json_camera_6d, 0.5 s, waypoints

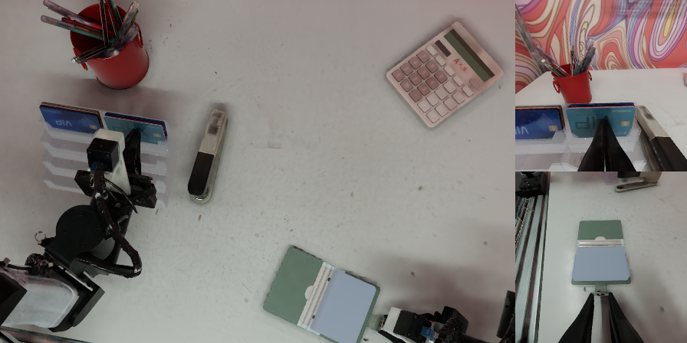R 190 224 746, -70 -14 70, 43 -87 26, 20. L -178 -47 754, 18 -90 41, 98 18 -5, 0. Camera 817, -1 -24 -97
{"right": {"position": [0.190, 0.224, 0.746], "rotation": [-0.567, -0.480, -0.669, 0.429, -0.866, 0.258], "gripper": 0.020}, "left": {"position": [-0.178, -0.047, 0.754], "rotation": [0.030, -0.407, -0.913, 0.982, 0.181, -0.048], "gripper": 0.000}}

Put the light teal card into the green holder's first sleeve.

{"right": {"position": [0.182, 0.220, 0.735], "rotation": [-0.531, -0.423, -0.735, 0.396, -0.890, 0.226], "gripper": 0.000}, "left": {"position": [-0.178, -0.046, 0.755], "rotation": [0.032, -0.410, -0.911, 0.982, 0.183, -0.047], "gripper": 0.000}}
